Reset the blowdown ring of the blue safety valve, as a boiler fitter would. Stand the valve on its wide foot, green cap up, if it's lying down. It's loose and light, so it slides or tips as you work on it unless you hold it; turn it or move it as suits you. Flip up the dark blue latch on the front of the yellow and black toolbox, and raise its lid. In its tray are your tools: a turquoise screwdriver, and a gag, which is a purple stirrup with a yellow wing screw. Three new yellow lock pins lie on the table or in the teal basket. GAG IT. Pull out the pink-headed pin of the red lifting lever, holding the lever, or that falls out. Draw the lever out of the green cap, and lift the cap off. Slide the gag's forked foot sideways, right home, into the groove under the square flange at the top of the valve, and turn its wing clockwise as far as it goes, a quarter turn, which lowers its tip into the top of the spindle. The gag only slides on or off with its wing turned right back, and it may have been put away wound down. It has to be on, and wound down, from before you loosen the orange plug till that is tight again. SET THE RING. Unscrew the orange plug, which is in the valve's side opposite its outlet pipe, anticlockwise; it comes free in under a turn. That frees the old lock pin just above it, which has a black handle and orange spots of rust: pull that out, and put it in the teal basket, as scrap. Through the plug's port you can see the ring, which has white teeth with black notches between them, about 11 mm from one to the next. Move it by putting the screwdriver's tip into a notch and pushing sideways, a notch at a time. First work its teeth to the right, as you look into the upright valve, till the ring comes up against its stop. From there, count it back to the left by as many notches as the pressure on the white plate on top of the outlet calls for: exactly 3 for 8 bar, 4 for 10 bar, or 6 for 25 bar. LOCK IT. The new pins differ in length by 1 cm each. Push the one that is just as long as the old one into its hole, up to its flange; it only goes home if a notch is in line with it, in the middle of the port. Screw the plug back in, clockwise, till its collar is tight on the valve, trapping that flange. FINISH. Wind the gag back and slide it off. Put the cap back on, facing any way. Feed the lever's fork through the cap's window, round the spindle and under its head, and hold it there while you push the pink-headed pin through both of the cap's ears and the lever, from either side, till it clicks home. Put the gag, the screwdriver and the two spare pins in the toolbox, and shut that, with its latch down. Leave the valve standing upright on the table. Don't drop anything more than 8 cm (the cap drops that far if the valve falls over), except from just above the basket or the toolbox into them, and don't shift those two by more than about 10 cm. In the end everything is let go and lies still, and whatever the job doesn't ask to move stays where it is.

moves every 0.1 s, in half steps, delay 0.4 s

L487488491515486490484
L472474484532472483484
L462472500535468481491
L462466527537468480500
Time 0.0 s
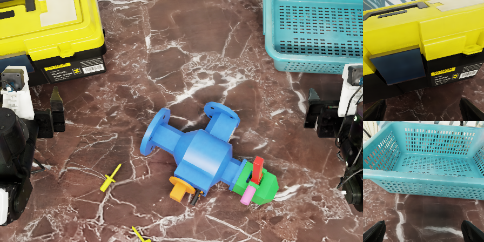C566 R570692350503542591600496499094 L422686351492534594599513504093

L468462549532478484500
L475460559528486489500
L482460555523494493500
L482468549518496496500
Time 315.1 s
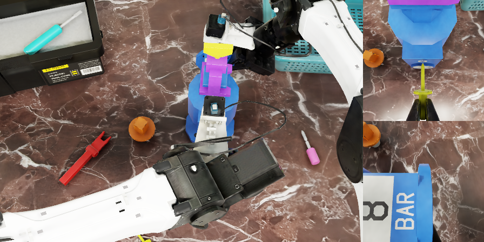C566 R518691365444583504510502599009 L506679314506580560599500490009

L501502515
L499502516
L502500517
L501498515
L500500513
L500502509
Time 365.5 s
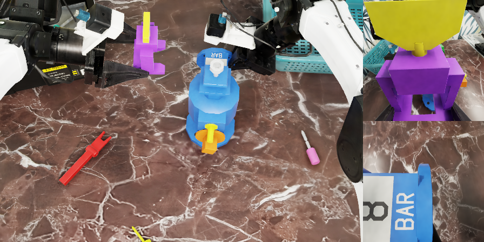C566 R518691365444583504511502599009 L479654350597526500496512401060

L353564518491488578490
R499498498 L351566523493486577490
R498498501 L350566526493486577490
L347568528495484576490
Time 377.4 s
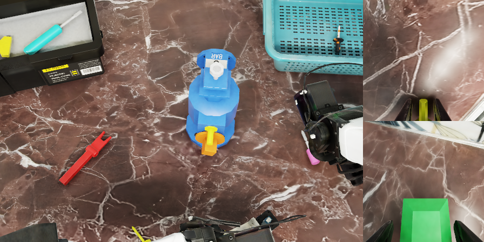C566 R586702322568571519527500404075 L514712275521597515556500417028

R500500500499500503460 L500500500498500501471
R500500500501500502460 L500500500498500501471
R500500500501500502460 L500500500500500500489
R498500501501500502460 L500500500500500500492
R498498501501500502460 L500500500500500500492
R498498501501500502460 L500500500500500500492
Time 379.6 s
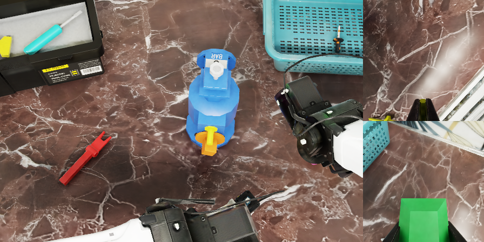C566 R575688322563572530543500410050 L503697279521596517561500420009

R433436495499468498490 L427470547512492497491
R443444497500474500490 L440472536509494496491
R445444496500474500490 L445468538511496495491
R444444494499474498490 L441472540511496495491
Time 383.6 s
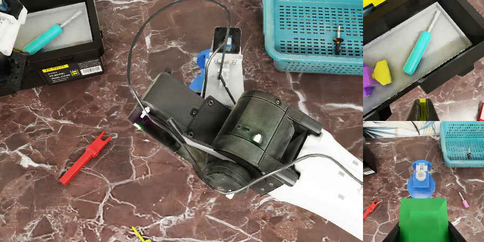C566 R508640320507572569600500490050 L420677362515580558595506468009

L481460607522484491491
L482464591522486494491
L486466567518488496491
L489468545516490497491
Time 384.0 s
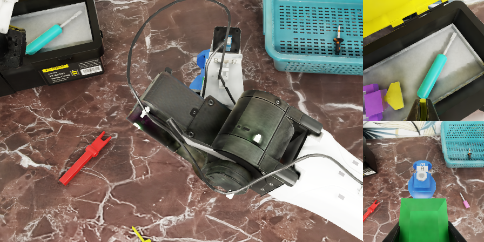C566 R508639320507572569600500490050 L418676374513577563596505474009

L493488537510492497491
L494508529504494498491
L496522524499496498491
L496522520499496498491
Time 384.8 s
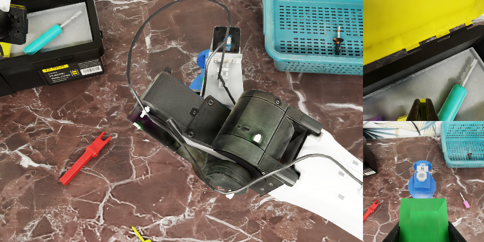C566 R508639320507572569600500490050 L415680387511575565598502481009

L498504514
L498502514502498499491
L498500514
L498496514
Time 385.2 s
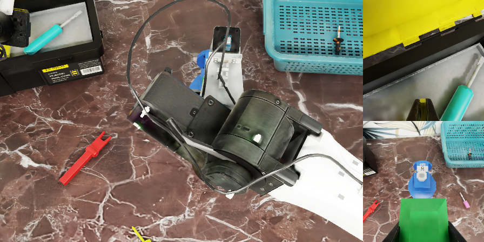C566 R508639320507572569600500490050 L415684387511577563598501481009

L498492514
L498488514
L498488514
L498488514
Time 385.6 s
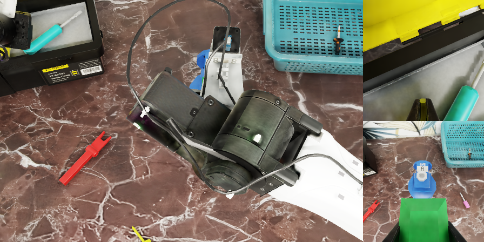C566 R508639320507572569600500490050 L415687387511578561598500481009

L497488512
L499488512
L498490510
L499492507
L500496504
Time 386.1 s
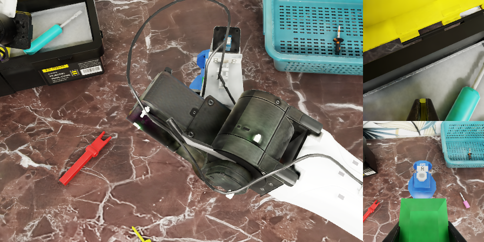C566 R508639320507572569600500490050 L415687387511578561598500481009

hold
hold
hold
hold
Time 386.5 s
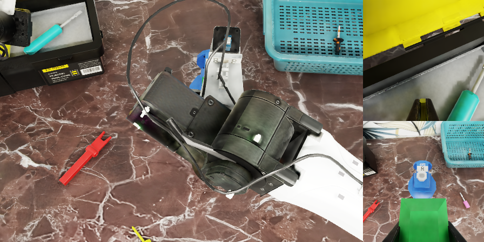C566 R508639320507572569600500490050 L415685389511577563598501482009

R501498526501500497490 L500500500498500501519
R503496552 L502500499498500501519
R501496575501502497490 L502500499498500501516
R503496585 L502504495
R498496574501498497490 L502474495504500500500
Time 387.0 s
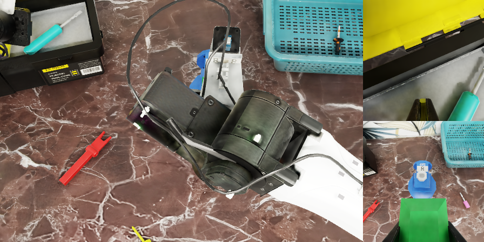C566 R508639320507572569600500491050 L415685389511577563598501482010

R497496563 L502444495512500501500
R497496553 L502420495518500500500
R496496538502496499490 L502408495521500501500
R496496524 L502400495522500500500
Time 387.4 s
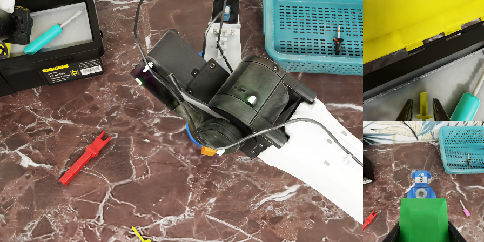C566 R509639331510572569599499488050 L414685389510576564598501482026

R494498510 L506422488517500498500
R494498505 L510446484511498499500
R495502503 L525464459501494497500
R495508504 L537474433494488496500
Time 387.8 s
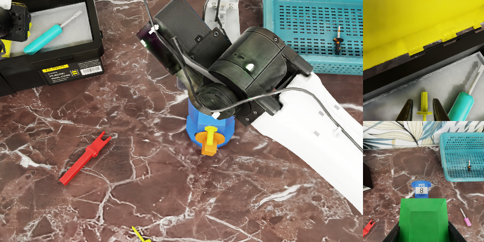C566 R509639339510572569599497488050 L414680389510574567598502483026

R495512504 L546472416491484495500
R496514502 L539470430494488496500
R497518499 L534474428491484495500
R500518500 L531488423487482495500
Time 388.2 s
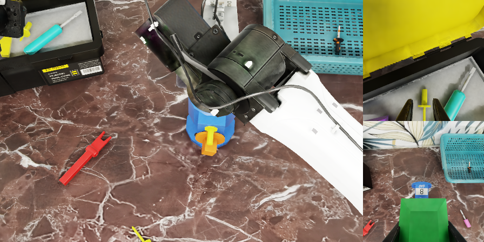C566 R509639340510571569599497489050 L415675387509572569599502485026

R499520498 L537500407479480494500
R501510497 L531496421485484496500
R503502496 L531496421487484495500
R504498498503500507490 L528502415485480496500
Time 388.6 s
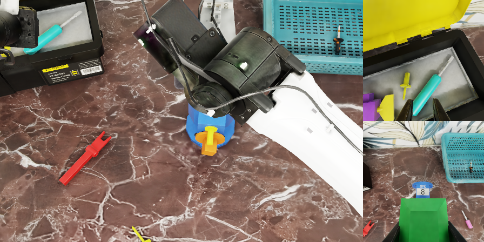C566 R508641341510572569599496489050 L423672378507574566600499490026

R505502496503500505490 L533510404482478495500
R506496495505500506490 L529504422485484496500
R506496495505500506490 L526506421485482496500
R508494494505500506490 L524510417485480496500
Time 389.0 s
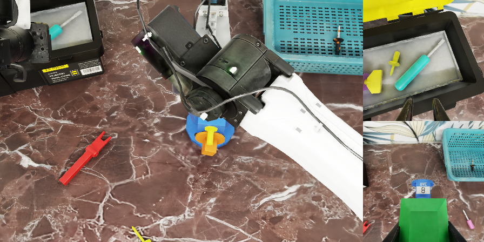C566 R507646341511572568599494490050 L429673368504579561600497497026

R507494497505500506490 L529518404481478498500
R507492497505500506490 L523512420486482498500
R506488495505500506490 L520512422486482498500
R506488495504500505490 L520516417483480497500
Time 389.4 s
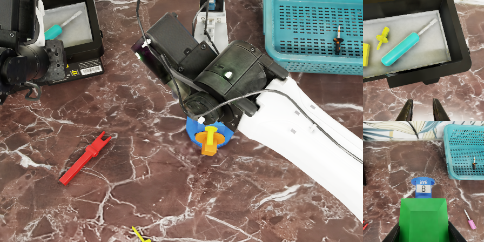C566 R507650341511573568599494490050 L435674358502583555600494505026

R506488495503500505490 L525522405481478498500
R508488494 L520514422484482499500
R508488494 L516516419484480499500
R508490494 L516518414484478499500
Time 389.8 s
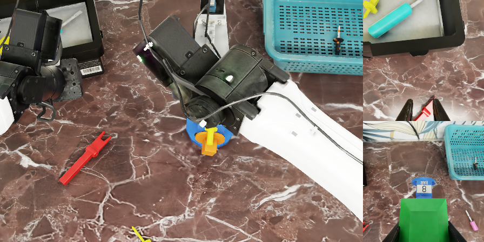C566 R507650341511572568599495490050 L441677348501587549599493512026

R505490497 L522524403481478498500
R503494501 L516516419484482499500
L511516421484480499500
L513518416483478502500
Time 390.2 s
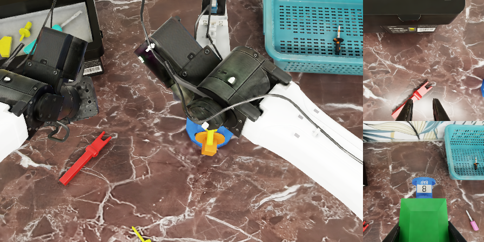C566 R508650341510572569599496490050 L448680338500590543598491519026

L517524403480478501500
L512518419483482502500
L505518420483480502500
L508520416483478502500
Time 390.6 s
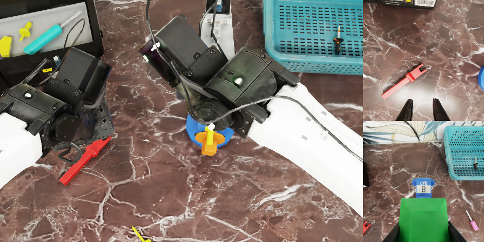C566 R508649340509572569599497490050 L454683328499593536596490527026

L516526404480478501500
L509520418483482502500
L508518420482480500500
L510522415480478501500
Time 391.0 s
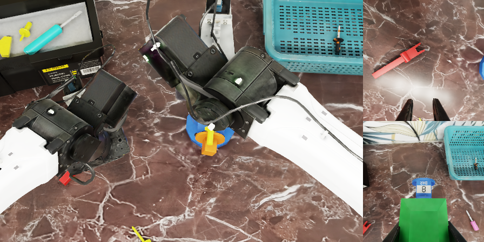C566 R508649340509572569599498490050 L460686319499595530593491534027

L516528404478478500500
L508524416479484502500
L505526418479482502500
L507528414477480502500
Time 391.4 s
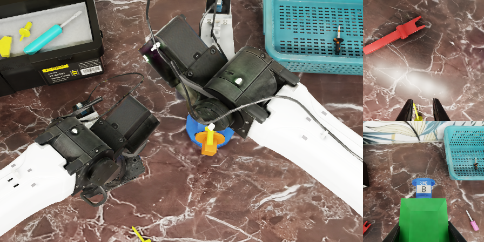C566 R508649340509572569599498490050 L466689309499597524591491542027

L512534405476480505500
L507530419478484506500
L499530429478482506500
L493526439481482507500
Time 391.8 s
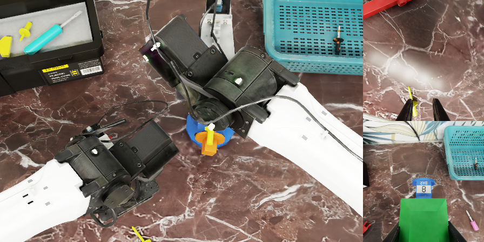C566 R508649340509572569599498490050 L472692299501598518587490548027

L494524441483486506500
L493522444484490508500
L488520452486490507500
L486518458486492509500
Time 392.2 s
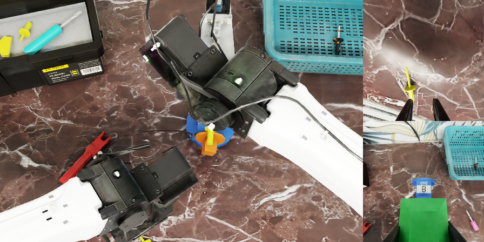C566 R508649340509572569599498490050 L477695290503599511584492554027

L483518461488492508500
L484516463488494508500
L483516464489494510500
L483516464489496510500
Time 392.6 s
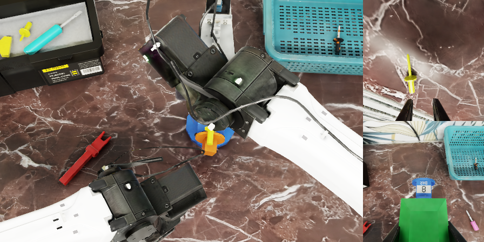C566 R508649340509572569599498490050 L480697284503600506581494558027

L480516468489498510500
L477512476491498509500
L473510480494498510500
L473510480494500510500
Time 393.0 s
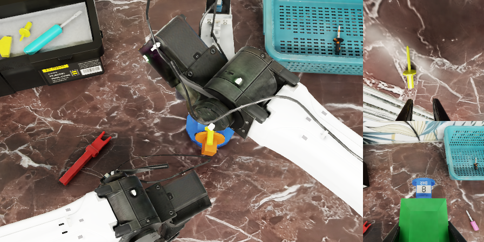C566 R508649340509572569599498490050 L482698282504600504579494561027

L471510481494500512500
L471510481494500512500
L473508482494500510500
L480504487495500507500
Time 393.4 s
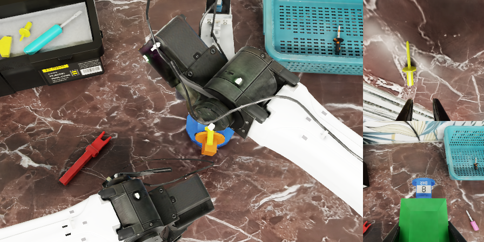C566 R508649340509572569599498490050 L483698280505600503578494562027

L487500491495500504500
L494498496
L496496497
L498496501
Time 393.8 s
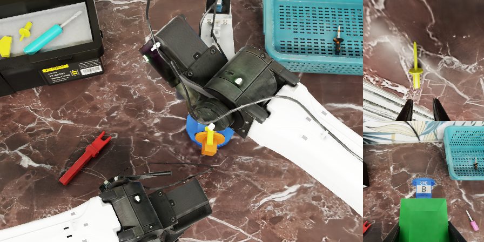C566 R508649340509572569599498490050 L481700279502600502578498562027

hold
L501498502
L503498501
L503498501
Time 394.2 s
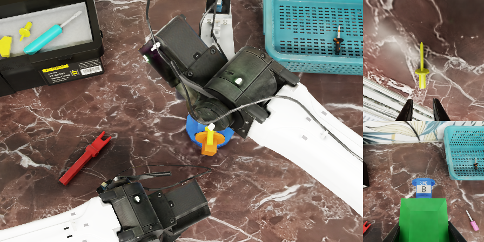C566 R508649340509572569599498490050 L479700278500600500578500562027

L504498503
L502498504
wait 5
R502500499501502497490 L501520502
R504502500 L499536503502498499500
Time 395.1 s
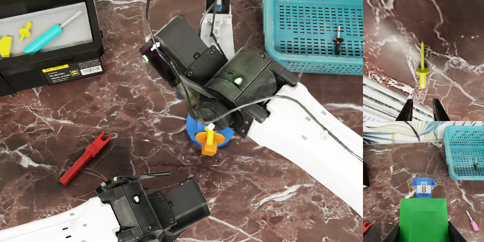C566 R508649341509572569599498490050 L479700278500600500578500562027

R505504502 L497546504
R506504499502502495490 L501538506
R506504499 L504534509
R506504499 L504534509
R507504501 L499536507
R507504501 L498530505
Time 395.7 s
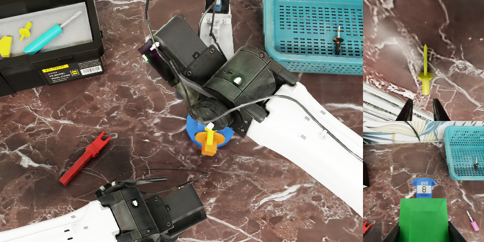C566 R508649341509572569599498490050 L478703277500600500578500562027

R506504499 L500528504
R504506498 L500530504
R504506498 L498532505
R502506499 L497532504
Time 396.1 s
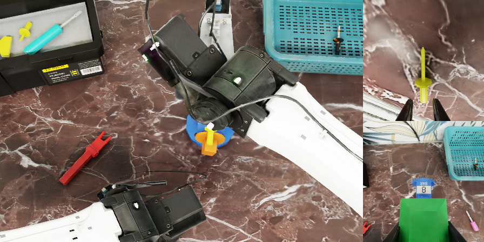C566 R508649341509571569599497490050 L479706278502600500578498562027

L497526504
L497520504
L495516504
L495514504
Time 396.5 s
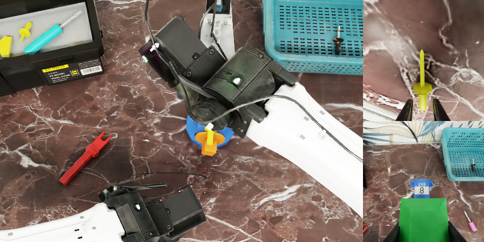C566 R509649341511571570599496489050 L479709278502600501578498562027

L495514503
L495512503
L496508502
L496504502
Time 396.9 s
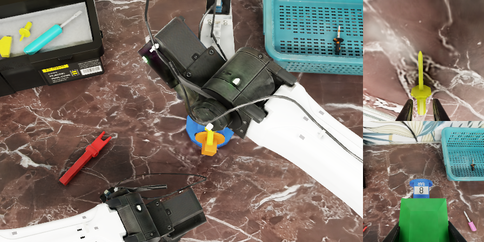C566 R509649341511571570599495489050 L479710278502600501578498562027

hold
hold
hold
hold
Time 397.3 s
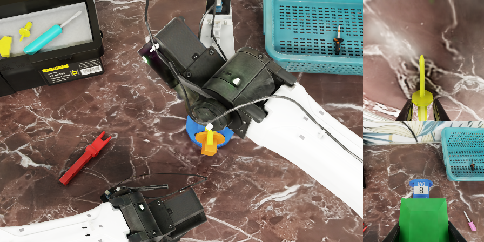C566 R509649341511571570599495489050 L479712278501600500578499563027

L501500502500498500473
R499502498499500503490 L500500500500498500473
L500500500500500500489
L500500500500500500491
R497498499 L500492500500500500491
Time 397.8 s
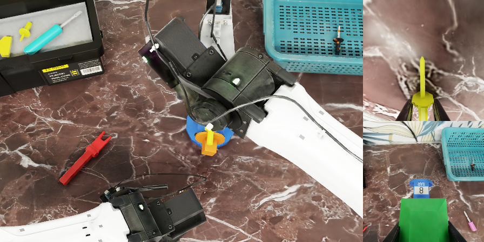C566 R509649341511571570599495489050 L479712278501600500578499562019

R497496499 L500486500500500500491
R497496499 L500456500
R497496499 L500426500
L501422502
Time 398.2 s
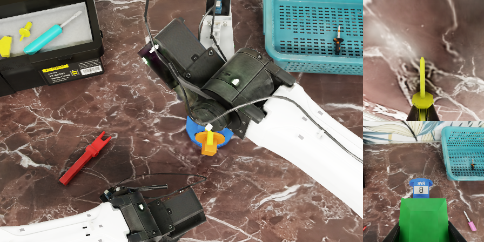C566 R509650341512571570599495489050 L479712278501600500578499563009

R499496498 L489416514504504498491
R499496498 L471420523506508504491
R499496498 L462418532507512505491
R500496500 L460416542509518505491
R500496500 L455420549512522506491
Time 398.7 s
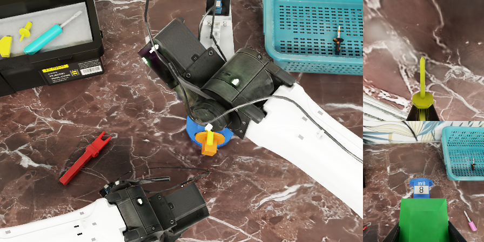C566 R509650341511571569599495489050 L480705279501600501578498562009

R500496500 L450424553512526506491
R500496500 L460442537510522506491
R500496500 L465444542511524504491
R500496500 L464444549513526505491
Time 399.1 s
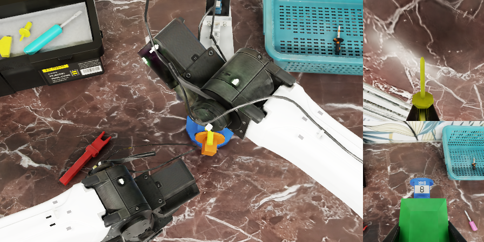C566 R509650341511571569599496489050 L475694285500600504580497560009

R500496500 L462438563514528502491
R500496500 L471444550514522502491
R502496499 L473446551514526502491
R500496500 L472448556514526502491
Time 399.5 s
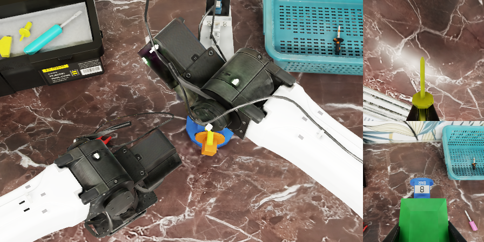C566 R509650341511571569599496489050 L469688293498600508585498553009

R500496500 L468444571516528501491
R500496500 L473454560516522501491
L478460560515526504491
L479464566515528504491
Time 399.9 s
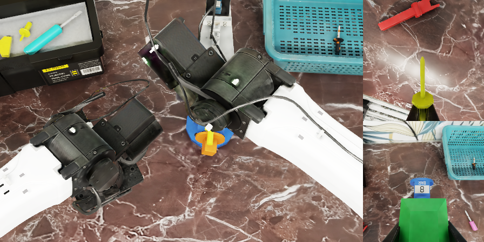C566 R509650341511571569599496489050 L464682302497599513589497545009

L477460580517528503491
L482466569514522502491
L487468571516526501491
L489470579518528500491
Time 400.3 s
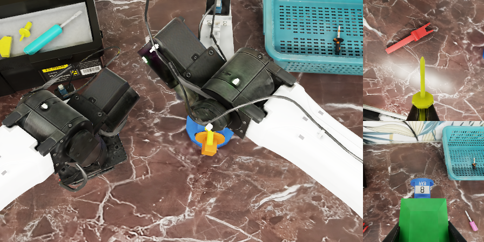C566 R509650341511571569599496489050 L459677311497598519593496537009

L485466594521528501491
L494470579518522500491
L498470579519524498491
L496472584519526498491
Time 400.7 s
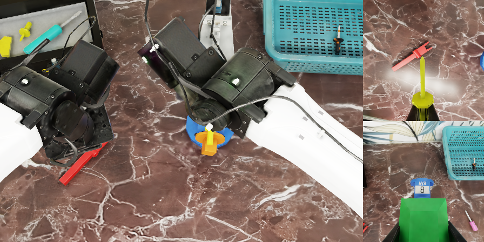C566 R509650341511571569599496489050 L454674321496597523596497528009

L491470600521526498491
L498472583521522497491
L503476583521524497491
L502476588520526495491
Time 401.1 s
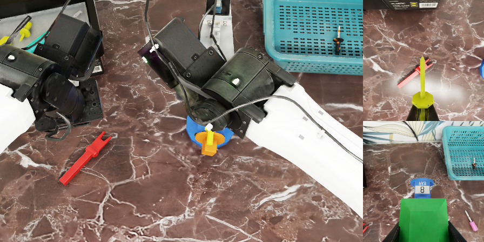C566 R509650341511571569599496489050 L450673331496596527598498519009

L498476606522526496491
L502476588520522495491
L506480586521524497491
L508480590521524497491
